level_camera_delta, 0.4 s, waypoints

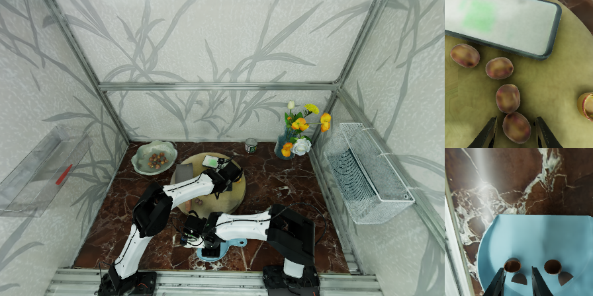R -66 847 217, -12 99 0, 4 0 100, 31. L -23 821 503, -1 82 57, 100 2 -1, 41. Camera 888, -2 75 67, 100 2 0

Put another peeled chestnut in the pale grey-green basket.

R500500500500500500499 L500503499500501500495
